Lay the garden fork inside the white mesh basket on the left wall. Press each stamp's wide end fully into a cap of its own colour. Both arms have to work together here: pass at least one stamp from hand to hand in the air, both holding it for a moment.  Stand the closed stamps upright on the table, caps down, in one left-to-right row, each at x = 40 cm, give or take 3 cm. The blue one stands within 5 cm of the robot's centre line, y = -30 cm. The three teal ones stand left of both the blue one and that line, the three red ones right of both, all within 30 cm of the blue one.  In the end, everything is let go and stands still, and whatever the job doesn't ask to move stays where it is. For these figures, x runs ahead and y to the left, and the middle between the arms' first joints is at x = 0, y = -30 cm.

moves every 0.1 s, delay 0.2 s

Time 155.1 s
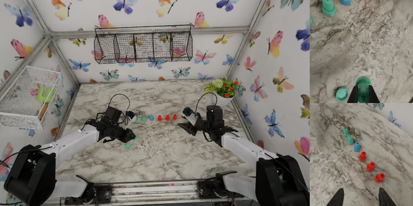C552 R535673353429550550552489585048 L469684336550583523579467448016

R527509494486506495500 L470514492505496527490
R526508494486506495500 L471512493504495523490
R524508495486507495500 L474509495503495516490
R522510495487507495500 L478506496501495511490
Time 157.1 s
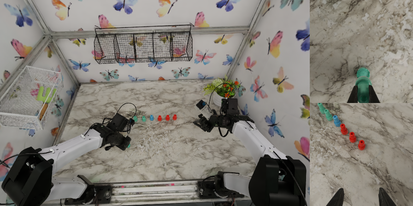C552 R556674354447570547567501574048 L460690331518594528586499449016

hold
hold
hold
hold
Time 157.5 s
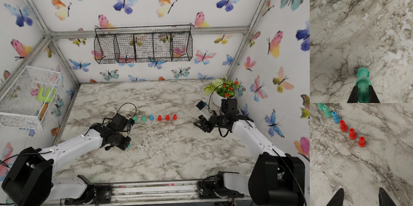C552 R557675353447572545567503574048 L460690331518594528586499449016

L502503502
L503507503
L502510504
L502512504
L502510503
L502507503
L502504503
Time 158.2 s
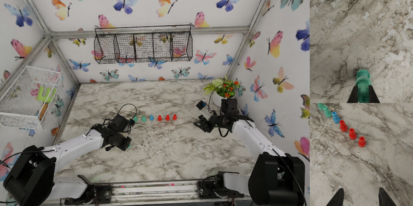C552 R557675353447572545567503574048 L460692331518594528586499449016

L501504503
L501504502
L501505501
L501505501
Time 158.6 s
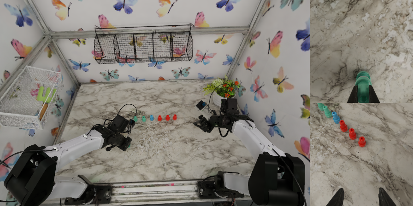C552 R557675353447572545567503574048 L460693331518594529586499449016

L501505501
L500504501
L500502501
L500502500
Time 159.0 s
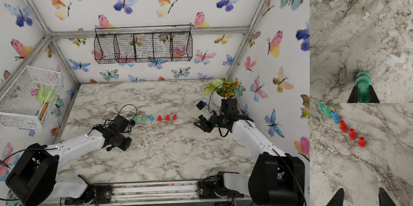C552 R557675353447572545567503574048 L460694332518594528586499449016

hold
L500504500
L500506500
L500508500
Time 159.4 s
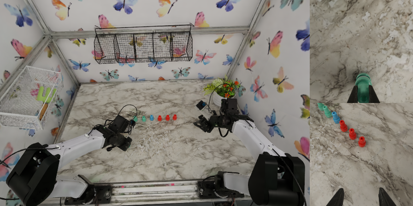C552 R557675353447572545567503574048 L460694332518594528586499449016

L500509500
L500509500
L500508500
L499508499
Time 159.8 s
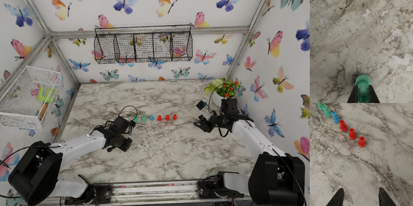C552 R557675353447572545567503574048 L460696332518594528586499449016

L498508497
L498499496
L497489495
L496477502498500502490
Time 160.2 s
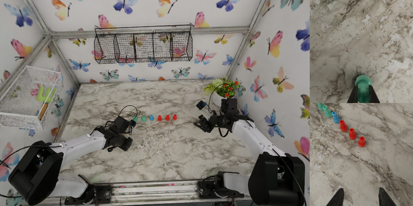C552 R557675353447572545567503574048 L461696333519593531586499449016

L496465509
L496464525
L494472534
L493487536498500501490
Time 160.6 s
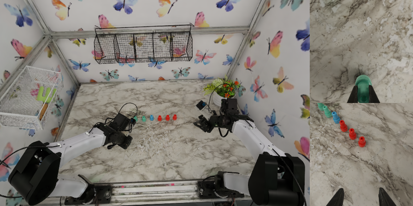C552 R557675353447572545567503574048 L461691335518594529586499450016

L494499534496501502490
L496502533497501501490
L497499534
L498498533500501499490
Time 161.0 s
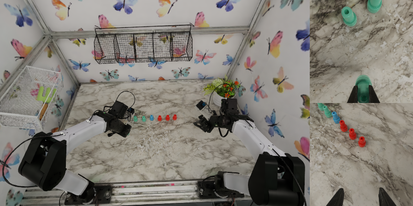C552 R557675353447572545567503574048 L458688348516594530588500452016

L498497533500500499490
L499497531
L499497531500499499490
L499498528
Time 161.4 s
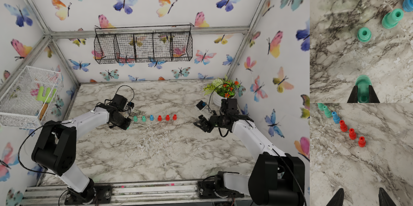C552 R557675353447572545567503574048 L457689358516594529588500453016

L498499525
L498502522499499499490
L498503519
L499502512
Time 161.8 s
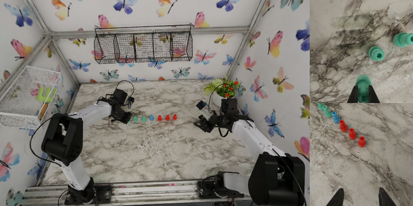C552 R557675353447572545567503574048 L456690368515594530589500455016

L499503510
L500503509
L500503510
L501503510
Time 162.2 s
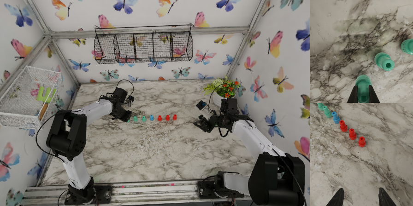C552 R557675353447572546567503574048 L455692370515595529590499456016

L501503509
L502502509
L501504507
L500506505
